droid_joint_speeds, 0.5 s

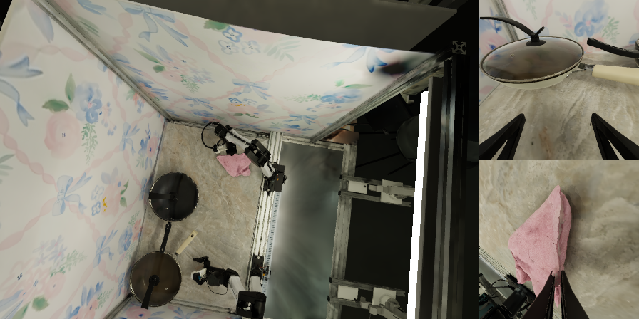R joints -31 114 80 -73 -17 -49, 280 -414 43, -10 40 -91, 26 -87 -41, 9. L joints -1 90 18 52 -7 0, 380 318 80, 93 10 -35, 9 -100 -3, 93. Camera 194 -215 1394, 2 -12 -99, -99 -16 0

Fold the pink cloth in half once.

[0.39, -0.59, -0.35, 0.23, 0.47, 0.39, 1.00, 0.00, 0.00, 0.00, 0.00, 0.00, 0.00, 0.00]
